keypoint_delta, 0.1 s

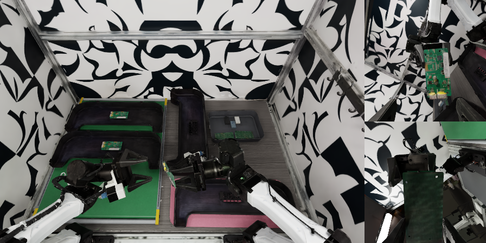R -18 614 258, -98 11 -15, 18 85 -49, 46. L -111 615 280, 99 -13 1, 12 89 -45, 72. Camera 911, 1 79 61, 100 -1 0

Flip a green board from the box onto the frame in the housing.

R504484489503493487494478504 L505500497499504492500496495
